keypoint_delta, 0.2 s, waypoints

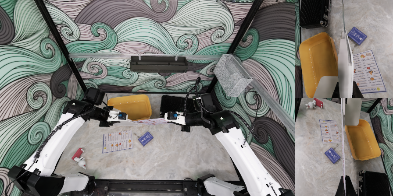R 115 528 319, -72 62 29, 6 -37 93, 0. L -153 576 355, 51 82 26, -9 36 -93, 14. Camera 852, 1 74 67, 100 -1 0

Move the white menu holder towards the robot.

R500510490503498512503501503 L500500500501495513499505487
